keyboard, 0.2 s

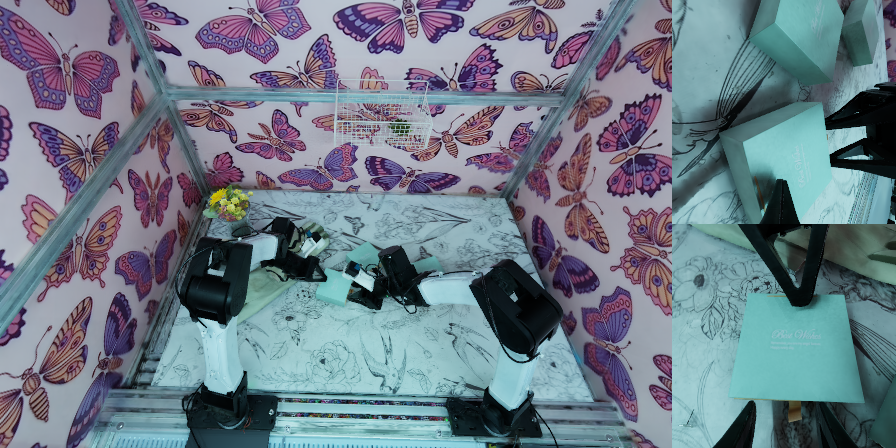R 58 825 426, -72 66 22, 29 0 96, 46. L -30 813 463, 76 65 -5, 59 -71 -40, 0. Camera 861, 1 77 64, 100 -1 0

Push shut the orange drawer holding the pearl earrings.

R> a4 w2
